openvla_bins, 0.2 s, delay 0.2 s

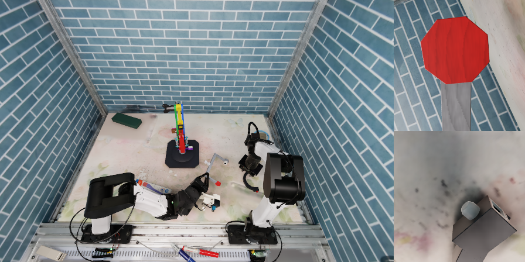R 260 216 912, -1 63 77, 75 51 -41, 37. L 42 203 795, 52 -51 69, -41 56 72, 12. Camera 861, 1 -65 -76

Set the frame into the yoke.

129 130 128 128 128 128 105 128 128 128 128 128 128 0
